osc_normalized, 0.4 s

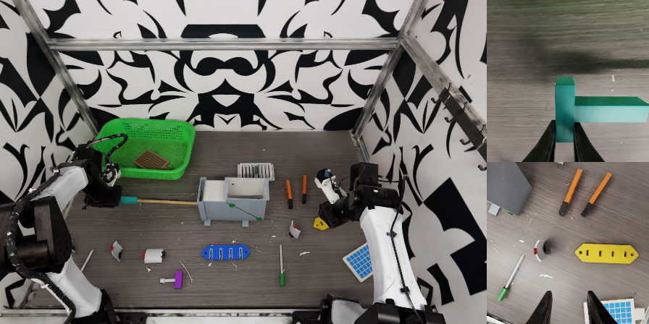R 261 -307 175, 38 17 -91, 42 -91 0, 32. L 354 370 60, 16 0 -99, -5 -100 -1, 15. Camera -108 -57 884, 62 -1 -79, -1 -100 1

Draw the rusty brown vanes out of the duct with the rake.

[0.000, 0.000, 0.000, 0.000, 0.000, 0.000, 0.29, -0.006, -0.287, 0.003, -0.003, -0.004, -0.006, 1.00]
